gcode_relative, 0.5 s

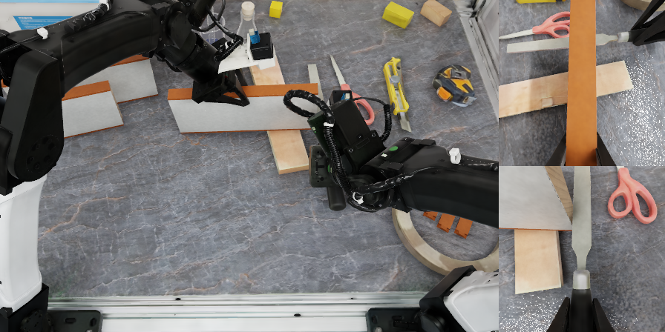R 278 -164 60, 60 4 -80, 4 -100 -2, 20. L 380 -12 111, -1 -63 -78, -100 3 -1, 22. Camera -119 -8 727, 50 -2 -87, -1 -100 2

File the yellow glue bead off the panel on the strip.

T1 G91 G1 X-16.2 Y-18.1 Z-6.4 A-2.7 B3.8 C-1.8 S0.0
T2 G91 G1 X0.0 Y0.0 Z0.0 A0.0 B-0.2 C-0.2 S0.0
